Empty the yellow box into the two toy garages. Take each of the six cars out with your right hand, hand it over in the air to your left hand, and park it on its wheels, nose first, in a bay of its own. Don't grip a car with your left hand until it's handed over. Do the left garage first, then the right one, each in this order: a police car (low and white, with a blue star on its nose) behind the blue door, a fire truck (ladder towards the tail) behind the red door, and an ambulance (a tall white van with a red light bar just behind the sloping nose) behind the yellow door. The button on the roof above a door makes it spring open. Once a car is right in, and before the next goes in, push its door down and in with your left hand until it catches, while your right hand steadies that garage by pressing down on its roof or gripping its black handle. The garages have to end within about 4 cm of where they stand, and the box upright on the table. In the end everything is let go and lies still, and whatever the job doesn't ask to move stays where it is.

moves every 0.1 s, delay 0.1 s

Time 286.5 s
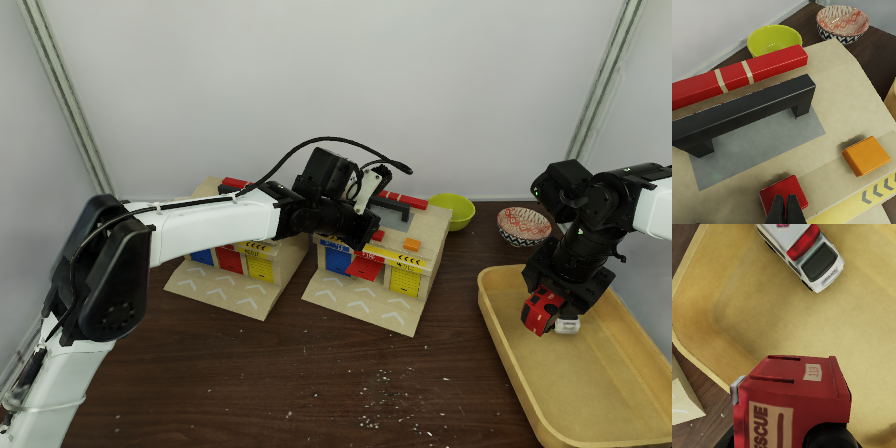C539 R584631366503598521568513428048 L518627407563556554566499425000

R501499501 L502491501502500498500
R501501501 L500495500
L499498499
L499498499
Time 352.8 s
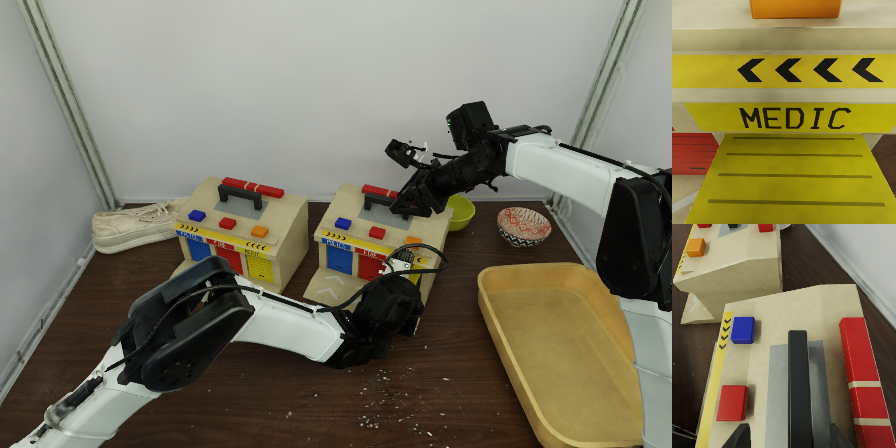C539 R528622418430566527539504592041 L530656393536536586592500461044

R498509509 L504501499499503500490
R498509507 L503501499
R499507505 L502501499
R499502502
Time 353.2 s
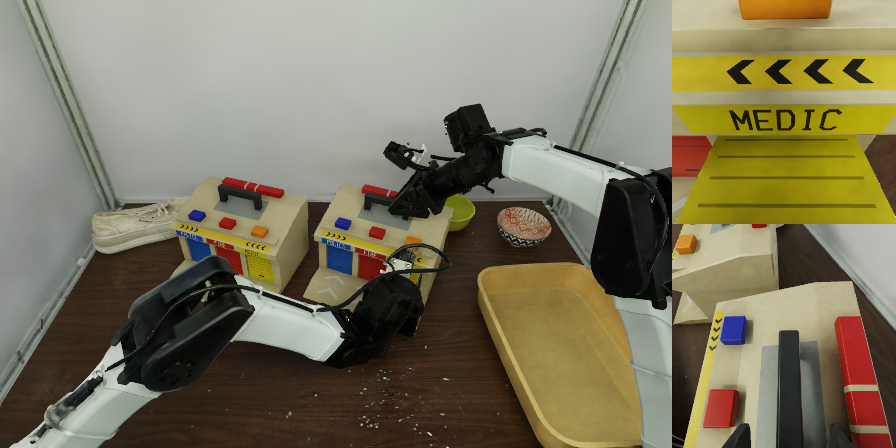C539 R527625420431567528540503592041 L531656392538537585591500459044

R499497501
R500496500
R500497500
hold
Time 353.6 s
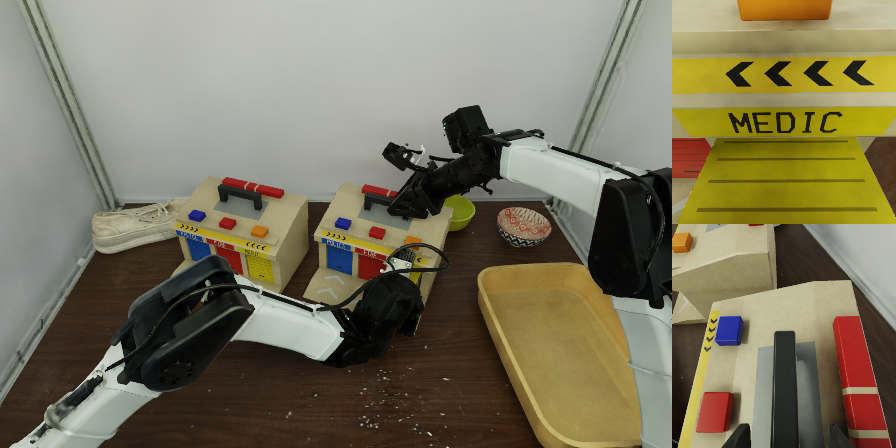C539 R527625421431567528540503592041 L531656393538537585591500459044

hold
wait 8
R500499499500500500460 L499501500500500500514
R500499499500500500460 L499501500500500500514
R500499499500500500476 L499501500500500500514
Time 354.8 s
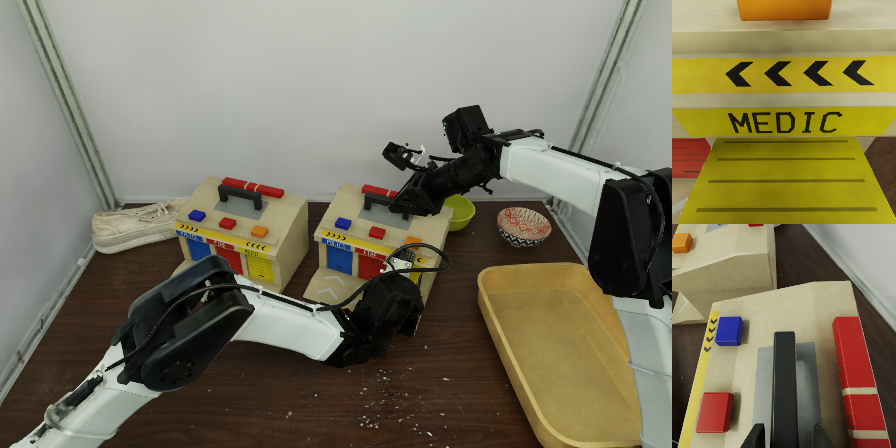C539 R527625421431567528540503592014 L531656392539537584591500458055

R501499500500501499487
R501499499500501500487
R501499500500501500487
hold
L496503493
L493504488
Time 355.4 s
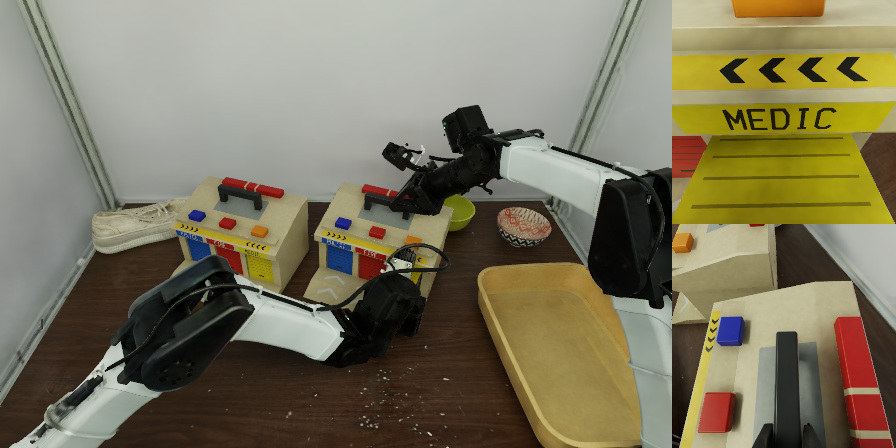C539 R527625421431567528540503592014 L531656392539537584591499458056

L491504484
L492497485
L498486488502499497500
L499488488502499497500
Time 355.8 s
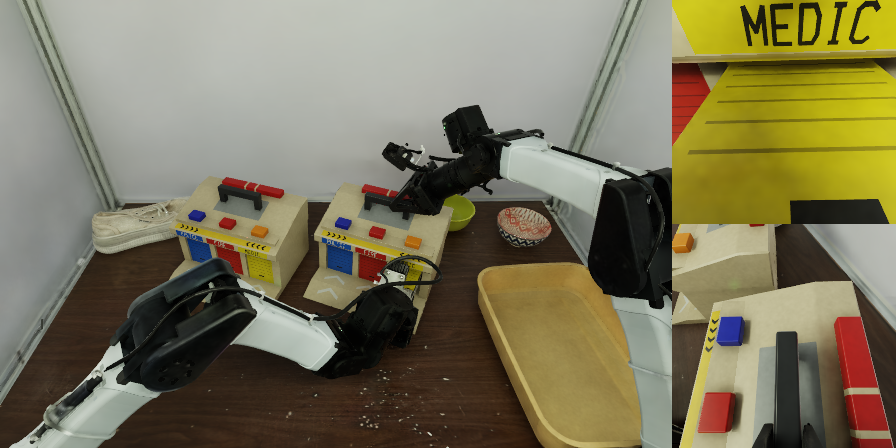C539 R527625421431567528540503592014 L528661390538539584591501458056

L500489490502498497500
L499491491503498497500
L499493491503498497500
L499495491504498497500
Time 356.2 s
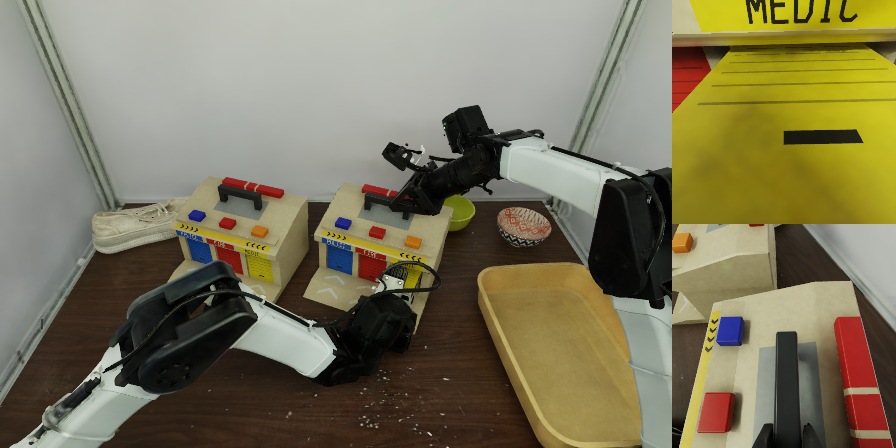C539 R527625421431567528540503592014 L527662388538537585591501459056

L500494492503498497500
L501493494502498497500
L501493495502499498500
L501493496
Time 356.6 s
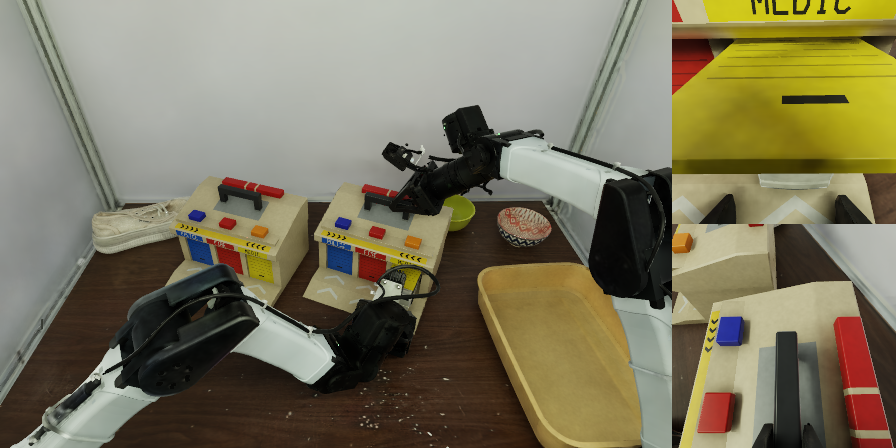C539 R527625421431567528540503592014 L527662387538535586591500459056

L501494496
L501494496
L502494496
L501495497
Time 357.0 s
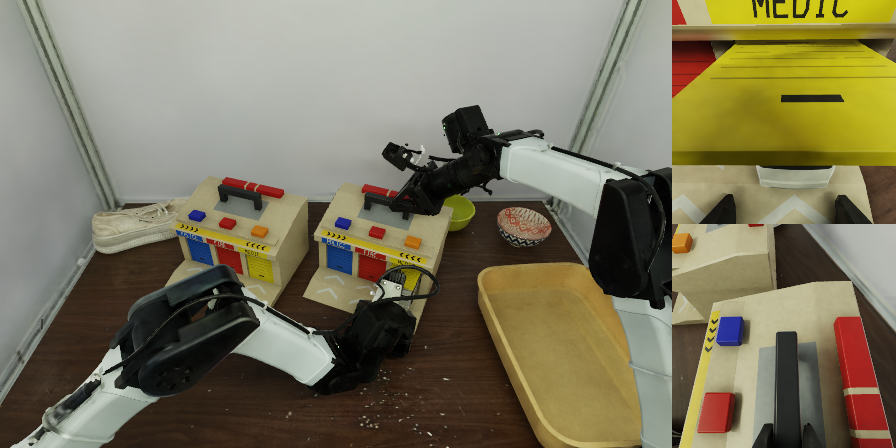C539 R527625421431567529540503591014 L527662386538534586592500460056

L501495499
L500495501
L500495501
L500495501
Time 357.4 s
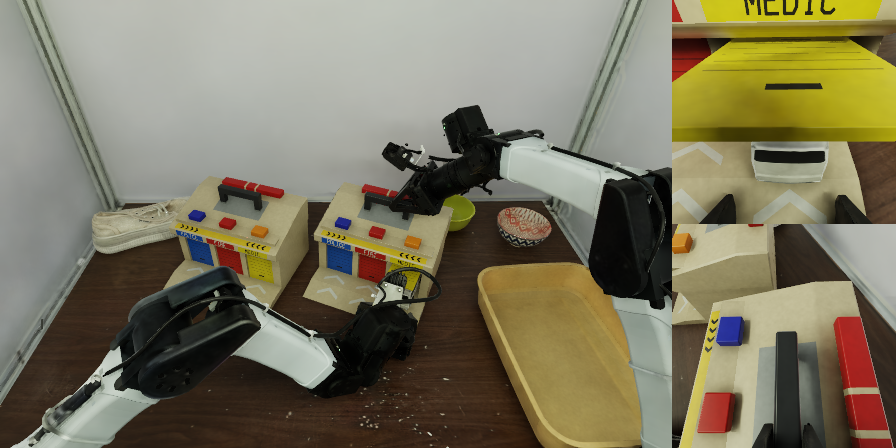C539 R527625421431567529540503591014 L527662385538534586592500460056

L500495501
L500495501
L500496501
L501495501
L501496501
L500497501
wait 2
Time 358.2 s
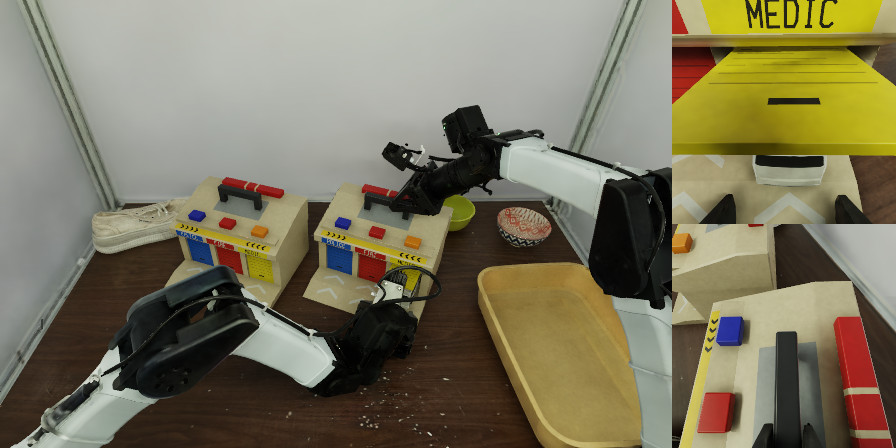C539 R527625421431567529540503591014 L527660386538533586592500460056

hold
hold
hold
R500501499 L500501500500500500460
R500502499 L500502500500500500460
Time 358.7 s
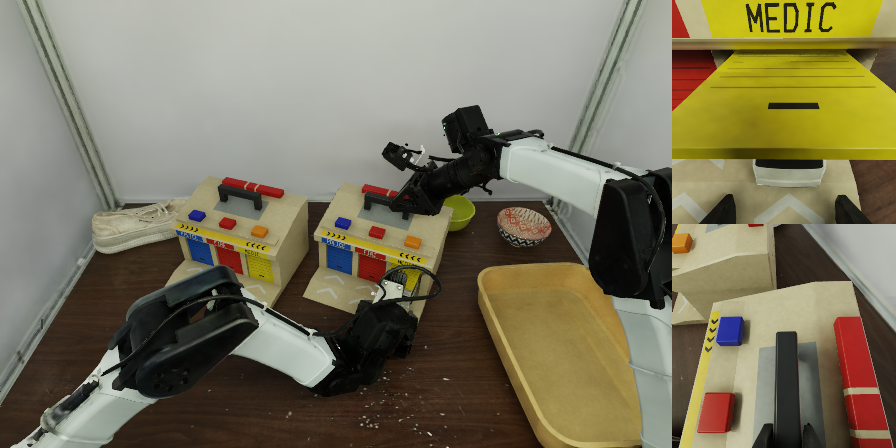C539 R527625421431567529540503591014 L527660386538533586592500460050

R500503499 L501502503500500500460
R500504499 L502501506500500500482
R500504499 L505501512500500500490
R499506499 L509501518
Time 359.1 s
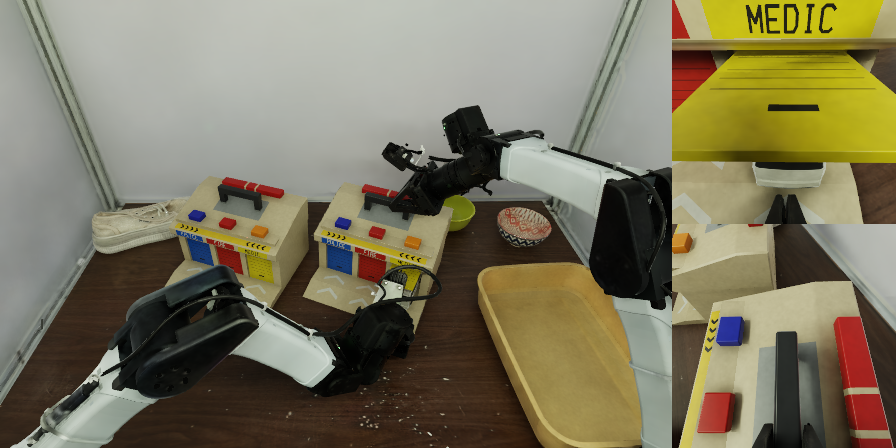C539 R527625420431567529541503591014 L527660386538533586592500460000

R499507499 L513501522
R499508500 L513507526
R499507500 L509521524498501505500
R499507500 L507530520496501507500
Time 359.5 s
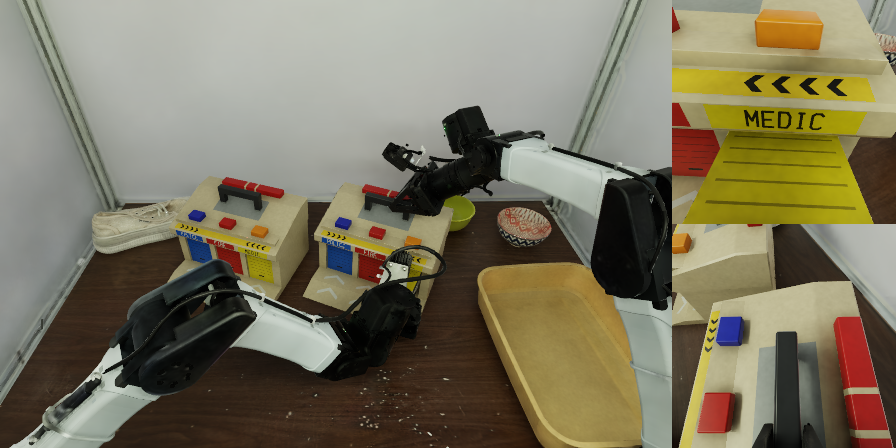C539 R527625420431567529541502591014 L531653391539528588592495461000

R499507500 L506529518496502507500
R499507500 L507524517497502506500
R499507500 L506521515498502505500
R499507499 L505520514498502505500
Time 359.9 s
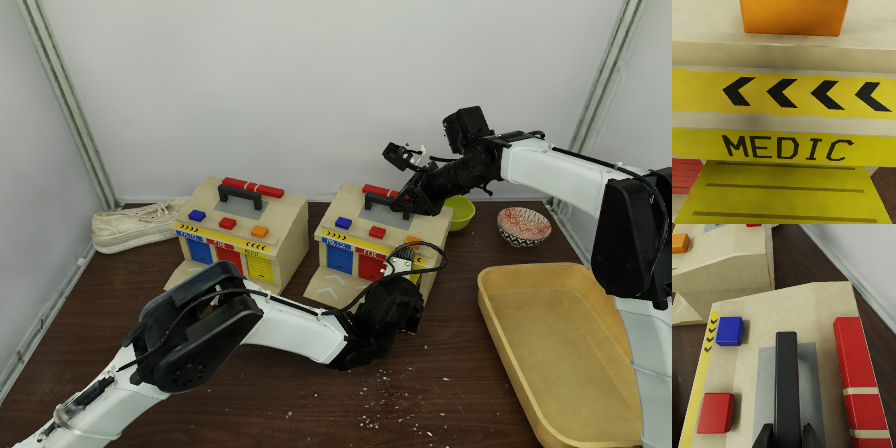C539 R528625421431566530542501591014 L533656396539530587592496461000

R498507498 L503520512498501505500
R498507497 L500519510498501505500
R498507497 L494517493499501504500
R498507498 L490515478499501504500
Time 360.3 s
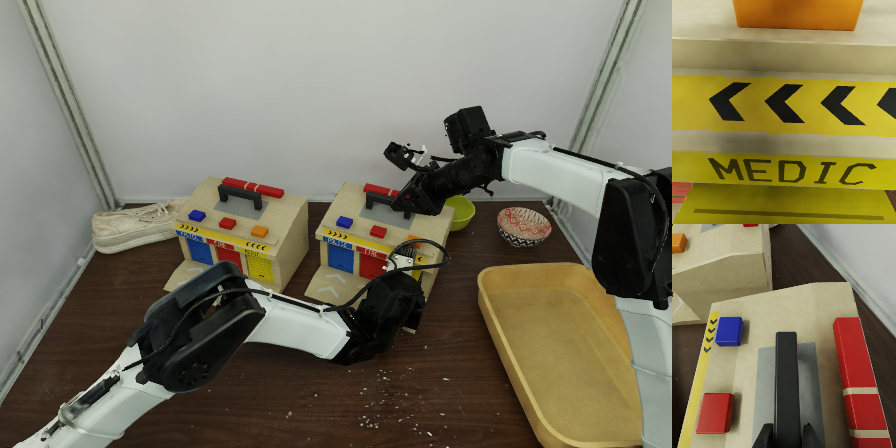C539 R528625421431566531542501591014 L534656398538531587592497461000

R498507498 L485508466500501504500
R498506498 L485491461
R498507498 L492479461
R498506498 L495470463503500498500
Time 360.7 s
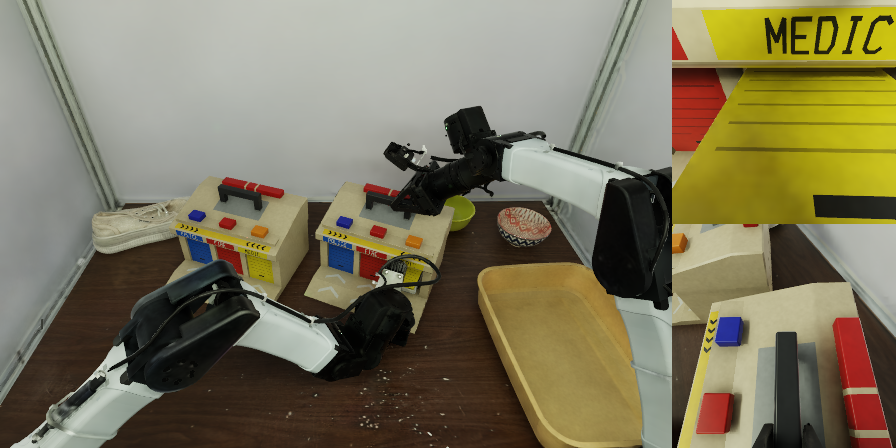C539 R528625421431566531542501591014 L527660390537535586592501460000

R498506498 L494466467504499496500
R498506498 L491470472503498497500
R498506498 L494465480503498497500
R498506498 L497460487502498498500
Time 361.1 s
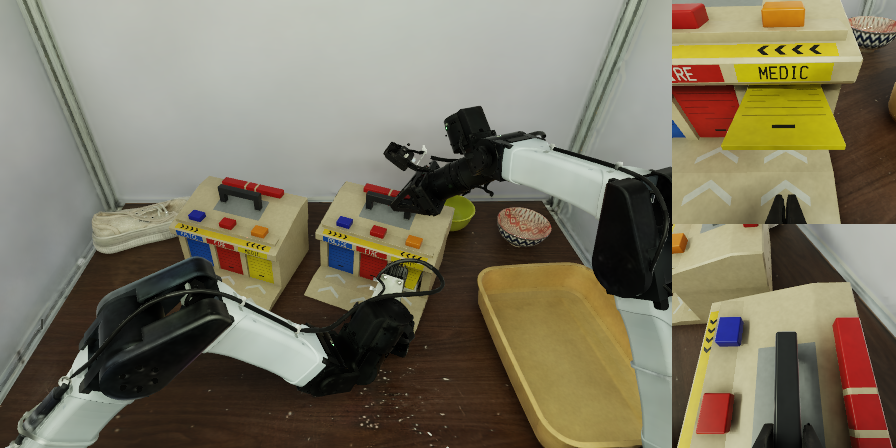C539 R528625421431566531542501591014 L526648379539531587591500459000

R498506498 L498464493
R498506498 L500469501
R499506498 L503476507499499503500
R499506498 L511489521498499504500
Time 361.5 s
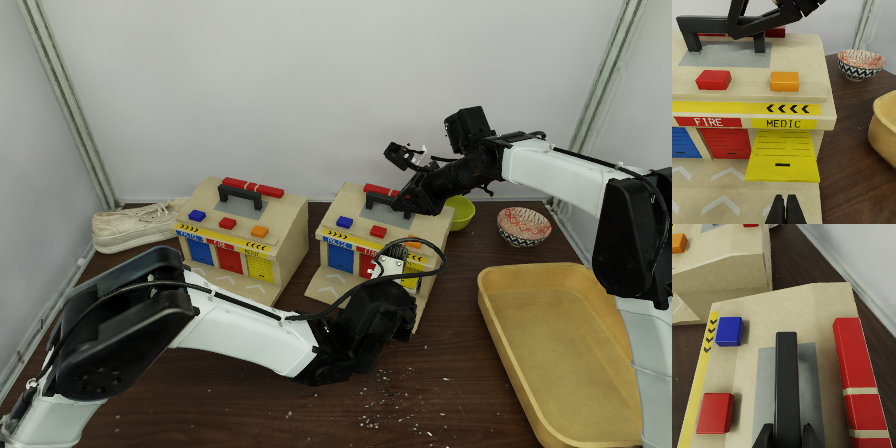C539 R528625421431566531542501591014 L526636378539528588591498460000

R499505498 L517495534499500503500
R499505498 L517501532
R499505498 L510532526498501505500
R499505498 L505560514496501509500
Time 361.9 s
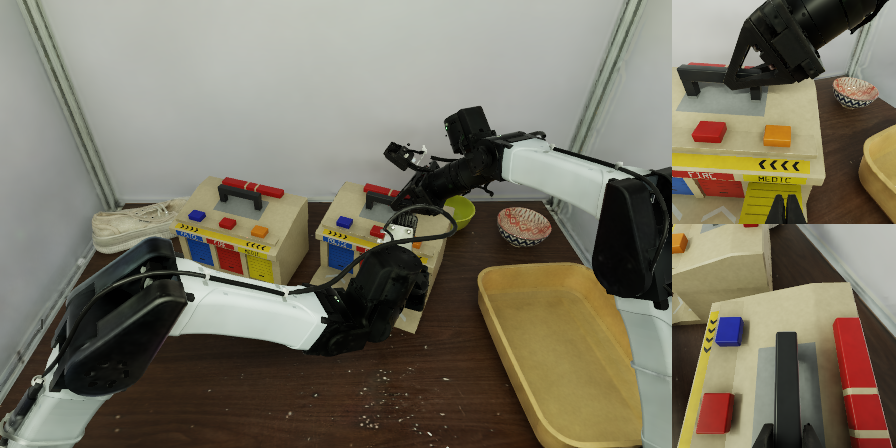C539 R528625421431566531542501591014 L529627386539523589592493461000

R499505498 L507569507496502509500
R499505498 L509564506497502507500
R499505498 L509555509499502504500
R499505498 L511548512500502502500
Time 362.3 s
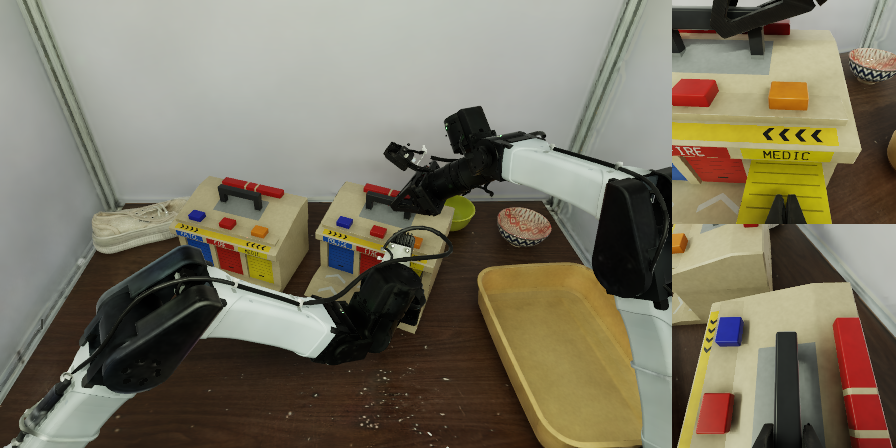C539 R528625421431566531542501591014 L529642388537529588592498462000

R499505498 L515546520
R499505498 L517546528
R499505498 L516546533
R498505498 L513538529500502502500
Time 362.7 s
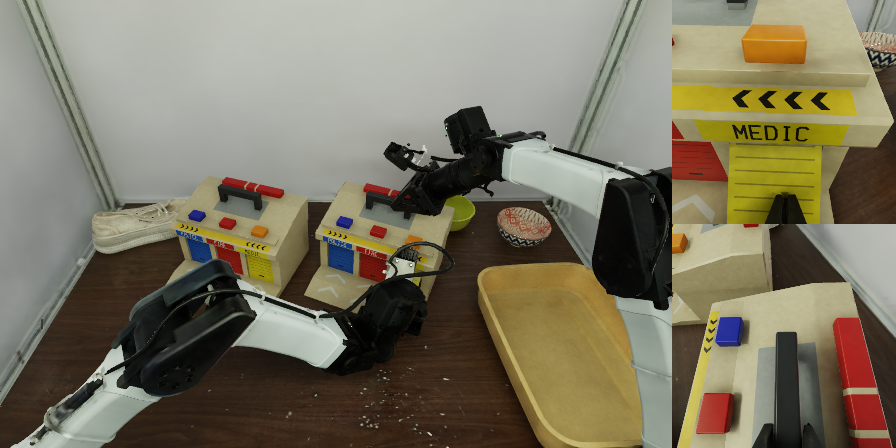C539 R528625421431566531542501591014 L533652393538529588592498461000

R499505498 L510529523499502503500
R499505498 L507523516499502504500
R499505498 L503521513499502504500
R499505498 L499521505499502504500
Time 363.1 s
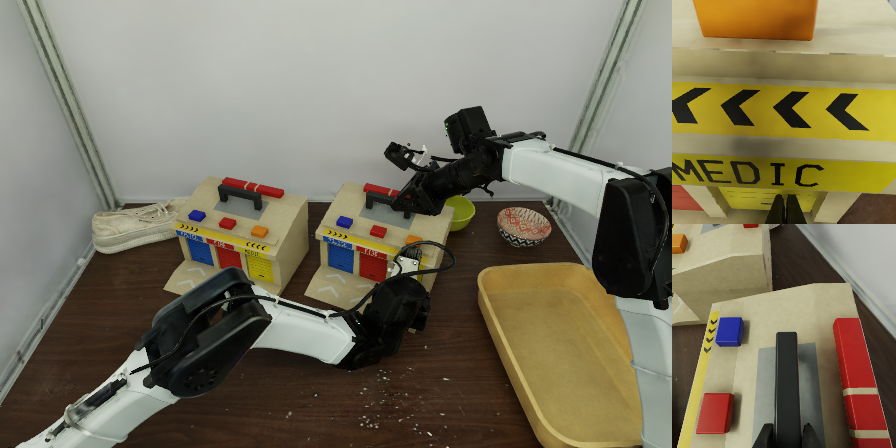C539 R528625421431566531541501591014 L536656398538528588592497461000

R498505497 L497520502499502504500
R499503497 L493516495499501504500
R499501497 L490512487499501504500
R499500497 L488504484499501504500
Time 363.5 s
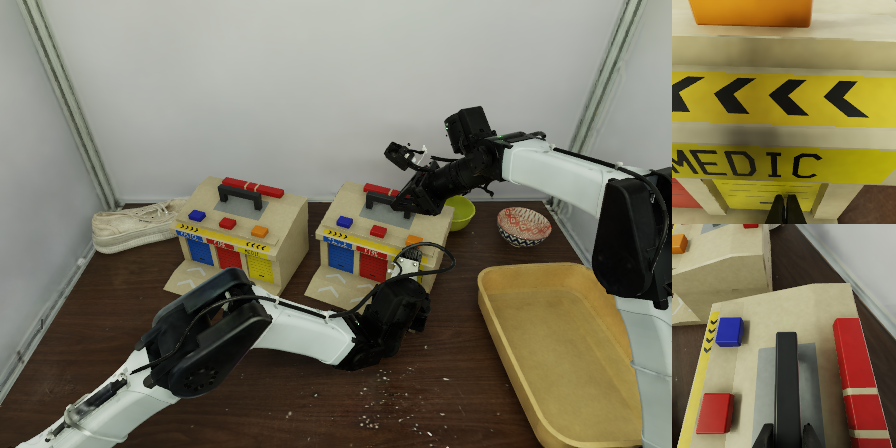C539 R528625421431566531541501591014 L535658397538529588592498461000

R498500497 L492486485
R499499497 L496478488
R499499497 L499477488
R498499497 L500484488
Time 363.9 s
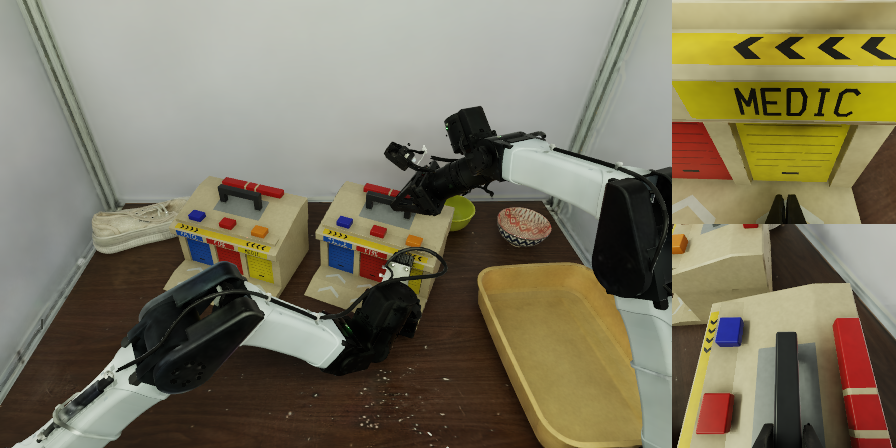C539 R528625421431566531541501591014 L531655394538530588592499461000

R499498497 L500491488
R499498497 L499495490
R499498497 L499495491
R499497498 L499494491
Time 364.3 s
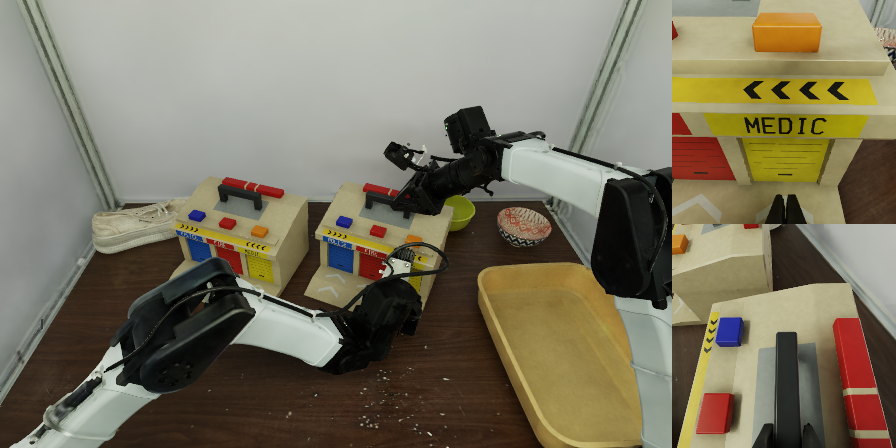C539 R528625421431566530541501591014 L531652392538529588592499460000

R499497498 L500493491
R499497498 L500495492
R500497497 L500500493
R500497498 L500503494
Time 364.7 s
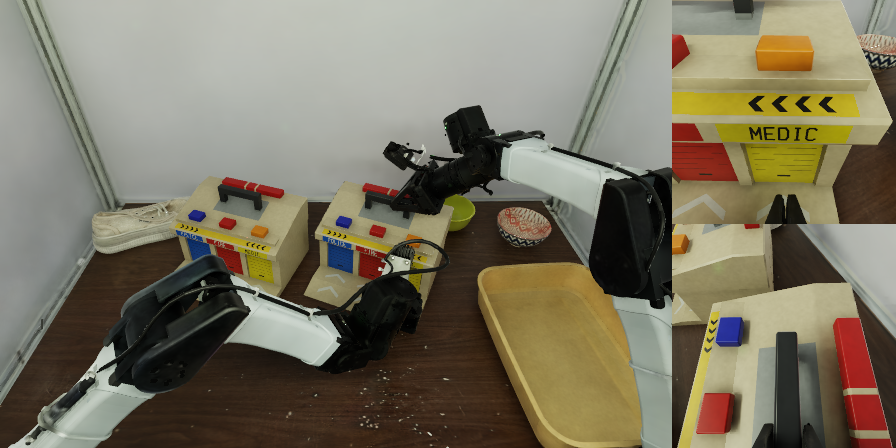C539 R527625422431566530541501591014 L531649391539528588592498460000

R500497498 L500505495
R500497498 L500504495
R500497498 L500504495
R500497498 L501504495
R501497498 L501503496
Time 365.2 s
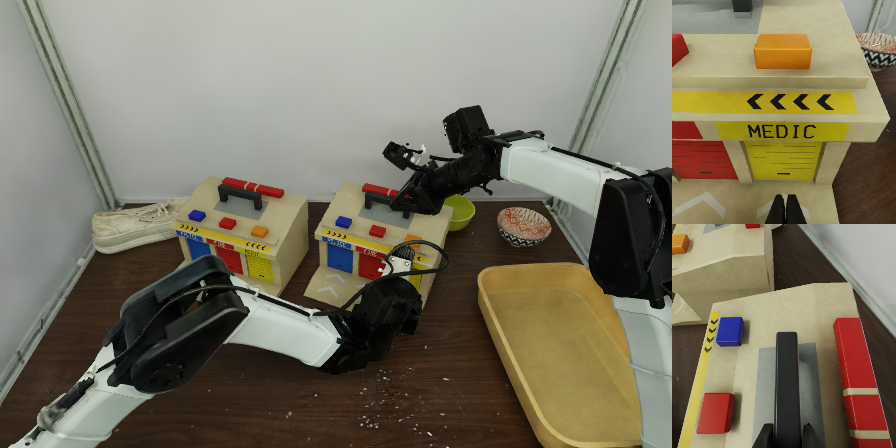C539 R527625421431566529540502591014 L531650390538529588592499460000

R501497499
R501497499
R501497499
R501497499
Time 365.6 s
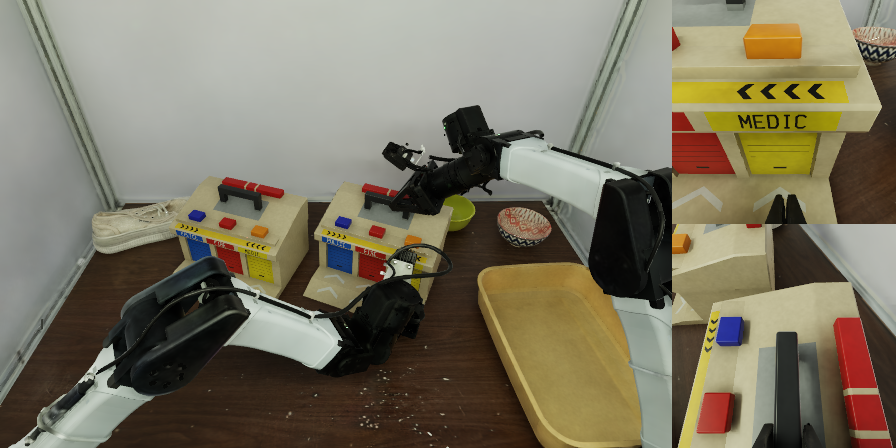C539 R527625421431566529540502592014 L531651389538530587592500460000

R501497499
R501498499
R501498499
R501498499
R501498499
R501498499
R501498499500500500540 L497491494500500499540
R501498499500500500540 L493484487500500499540
R511487496501500500540 L491478481500500499540
R524470505509500501538 L492474477500500499540
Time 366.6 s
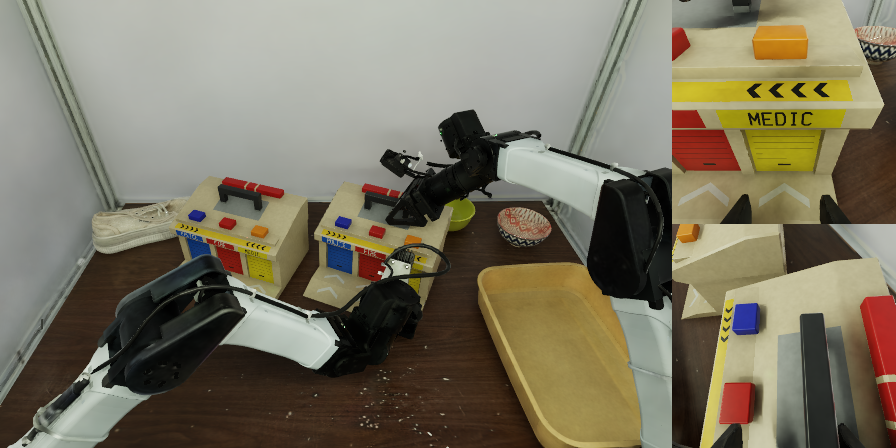C539 R526628416432570522540510591052 L529649388538531587592501460040

R528465508511500502534 L496480480500500499540
R534457508513500502520 L494485480499500500530
R537454511516500502500 L491489479499500501510
R534462511515499501500 L491497484
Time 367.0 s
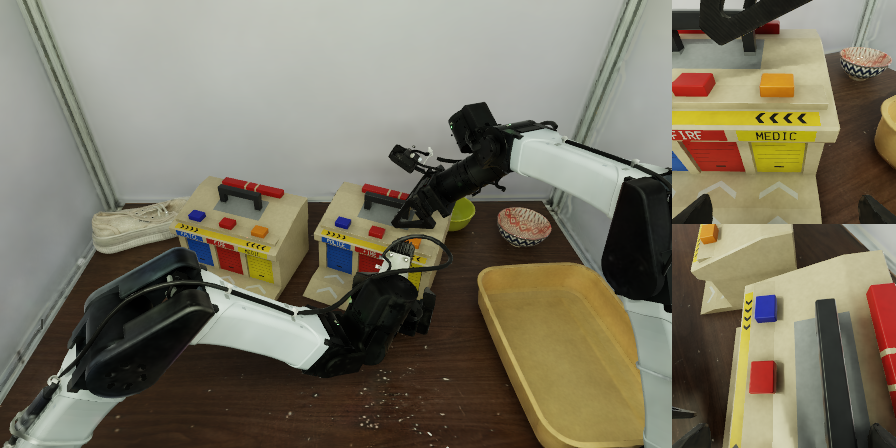C539 R531622412432571520541514590087 L528640382539528588591499460086

R528470513515499501500 L495498489
R521477515515498501500 L499501495
R517482517515498501500 L498507498
R516482517515498501500 L499508498
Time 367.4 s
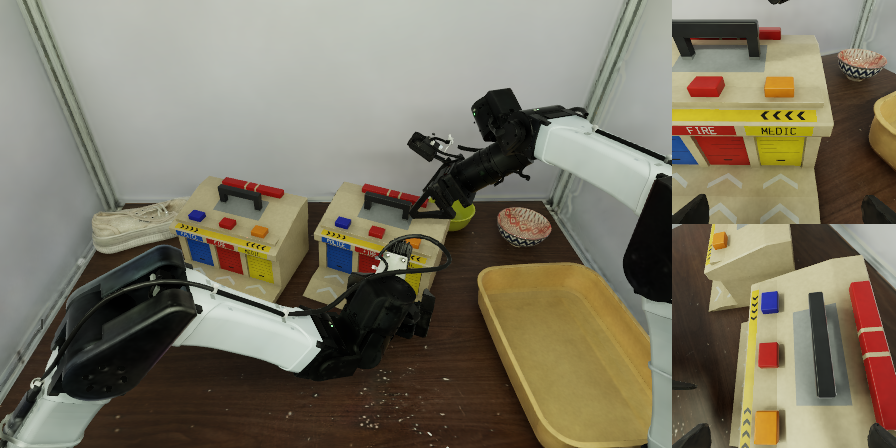C539 R537616409432570520541514590087 L527637379539528588591499460088

R517481518515499501500 L499508498
R517478519516499501500 L499507498
R516478519516499501500 L499507498
R514480520516499501500 L500506499
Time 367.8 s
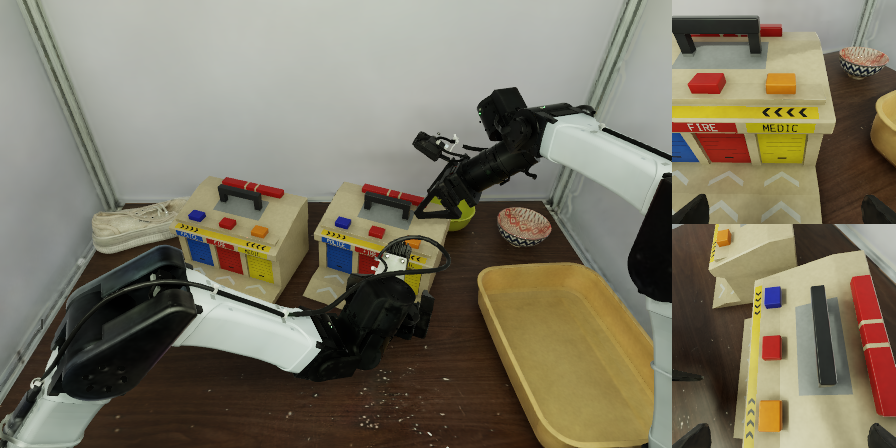C539 R539615408432571519541515590087 L526638379539529588592499460088

R512483522516499501500 L501503499
R510483523516499501500 L501502499
R510483523517499501500 L501502499
R509483523516499501500 L501502500
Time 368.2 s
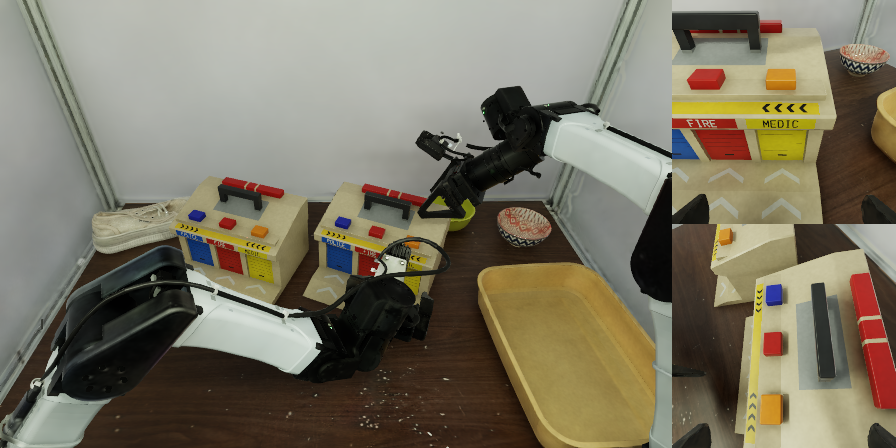C539 R541614408432571519541515590087 L526638379539529587592499460088

R504484520515499501500 L500502501
R499486515512499501500 L500502501
R496489512509499501500 L500502501
R497492508506500501500
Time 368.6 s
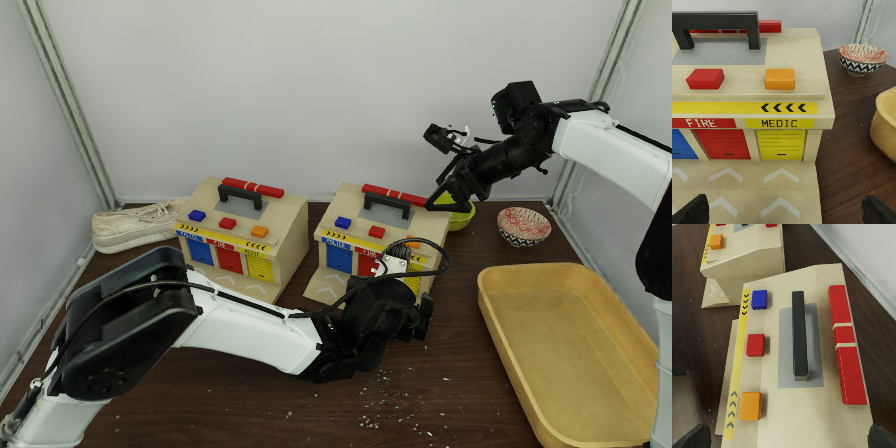C539 R543611412431568526540505592087 L526638379539529587592499460088

R497495505503500500500
R498497503
R498498501
hold
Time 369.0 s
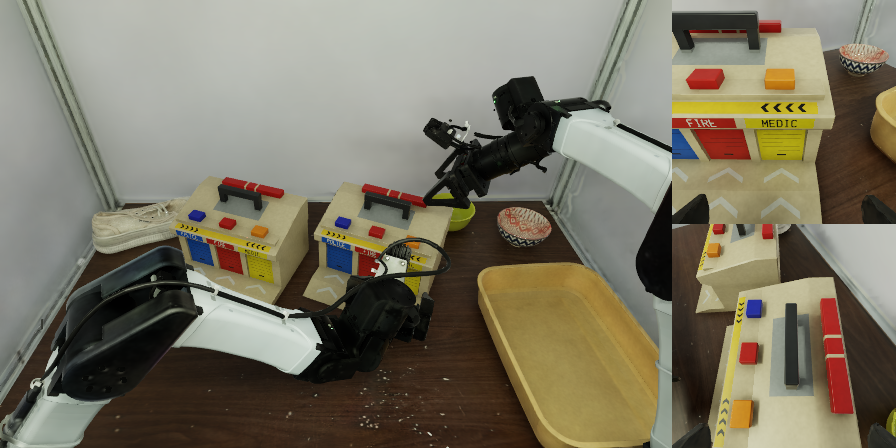C539 R543609414431566529539502592087 L526638379539529587592499460088

R501504500
R501506499
R501506499
R501506499
R501506499
R501506500
